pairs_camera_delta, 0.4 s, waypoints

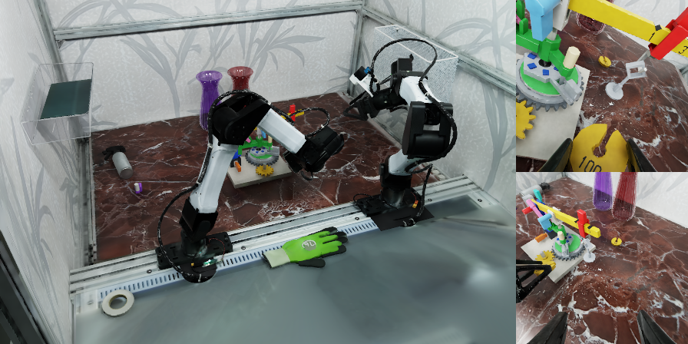R 294 -202 1343, -76 15 63, 48 -52 70, 60. L 118 -69 1363, -22 -22 95, 80 -60 5, 47. Camera 861, 0 -80 -60

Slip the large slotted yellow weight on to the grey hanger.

R: position x=+0 y=+0 z=+0 grip=+1 | L: position x=-7 y=-34 z=+47 rotation rx=-0.6 ry=-13.0 rz=+19.2 grip=-45
